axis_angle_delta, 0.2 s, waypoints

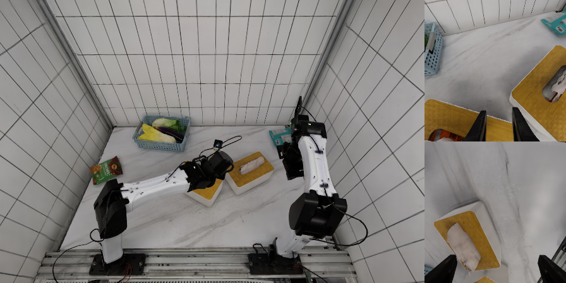R 303 -360 218, 11 -1 -99, -99 -13 -11, 93. L 344 -82 194, 77 -20 -60, -27 -96 -3, 24. Camera -131 -63 885, 65 0 -76, 0 -100 0

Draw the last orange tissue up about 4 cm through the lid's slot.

right position: -0.7 0.1 -0.3; rotation: 0.11 0.86 0.50 1.4; gripper: 9.3
left position: 2.4 8.0 3.7; rotation: -0.18 -0.28 0.94 10.6; gripper: 6.6
